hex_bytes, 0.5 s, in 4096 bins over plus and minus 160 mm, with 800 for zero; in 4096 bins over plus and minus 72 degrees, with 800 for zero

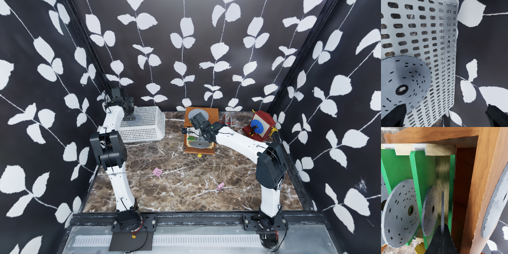R 80 682 542, 2 72 69, 6 -69 72, 2. L -357 673 698, -6 72 69, -7 -69 72, 94. Camera 856, 1 77 64, 100 -1 0

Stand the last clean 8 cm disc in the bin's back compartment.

8027F78078028007FDFFF800800800800800800000
